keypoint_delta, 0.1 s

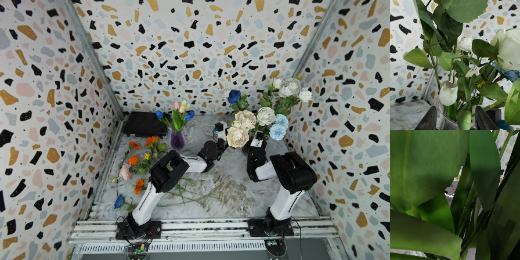R 354 722 567, 29 -4 96, 96 -2 -29, 71. L 221 609 520, 71 -37 59, 46 -39 -80, 38. Camera 881, 1 76 64, 100 -1 0

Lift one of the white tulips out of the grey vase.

R500500500505500499495500502 L509524503503509504499520508
